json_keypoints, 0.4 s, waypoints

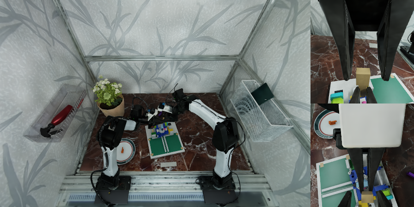R 349 -3 180, -4 66 -75, 99 -6 -10, 35. L 348 14 144, -5 -99 -11, -99 4 11, 9. Camera -125 54 902, 64 0 -77, 0 -100 -1
{"right": {"points": [352.8, -82.8, 269.4, 321.0, -1.6, 182.4, 376.0, -5.1, 176.7]}, "left": {"points": [354.8, 133.5, 157.3, 334.0, 15.0, 145.6, 362.6, 13.8, 142.4]}}

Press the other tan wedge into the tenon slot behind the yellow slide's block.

{"right": {"points": [352.9, -82.4, 268.8, 323.3, -1.5, 180.9, 377.6, -5.1, 176.3]}, "left": {"points": [354.9, 133.5, 157.5, 338.3, 14.9, 145.1, 358.2, 14.0, 142.9]}}
